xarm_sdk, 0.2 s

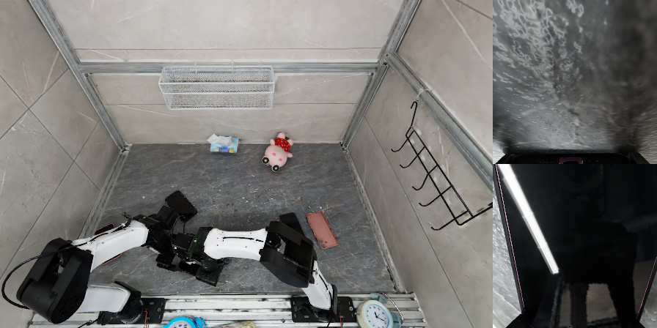R 114 47 25, -3 -3 -100, 94 -33 -1, 61. L 159 167 14, -12 -36 -92, 95 -33 0, 74. Camera -117 -57 888, 64 -1 -77, -1 -100 0
right.set_servo_cartesian([114.1, 47.5, 24.6, -179.2, 2.2, 70.7])
right.set_gripper_position(566)
left.set_servo_cartesian([158.9, 167.1, 14.2, 180.0, 22.6, 71.0])
left.set_gripper_position(689)

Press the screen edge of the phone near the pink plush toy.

right.set_servo_cartesian([114.9, 46.8, 27.4, -179.4, 1.3, 70.6])
right.set_gripper_position(559)
left.set_gripper_position(586)
